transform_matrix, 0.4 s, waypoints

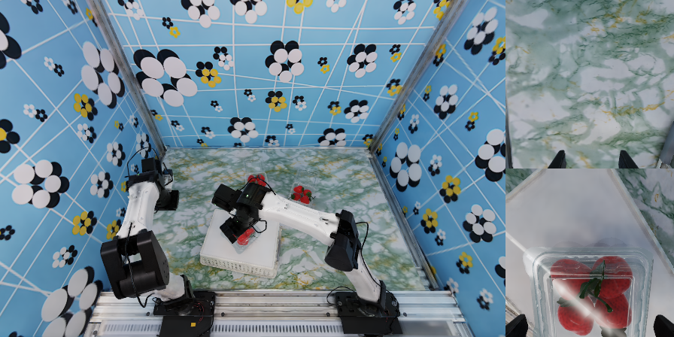R 213 119 158, 15 15 -98, 69 -72 0, 93. L 299 393 153, 24 8 -97, 5 -100 -7, 40. Camera -117 71 885, 63 1 -77, 0 -100 -1
right matrix: 0.703 0.694 0.152 0.213 0.679 -0.720 0.147 0.119 0.211 -0.001 -0.977 0.158; gripper: 0.093
left matrix: 0.970 0.046 0.240 0.299 0.027 -0.996 0.082 0.393 0.242 -0.074 -0.967 0.153; gripper: 0.040

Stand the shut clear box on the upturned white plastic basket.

right matrix: 0.704 0.695 0.148 0.192 0.680 -0.719 0.141 0.076 0.205 0.002 -0.979 0.195
left matrix: 0.970 0.045 0.240 0.299 0.026 -0.996 0.082 0.393 0.243 -0.074 -0.967 0.153
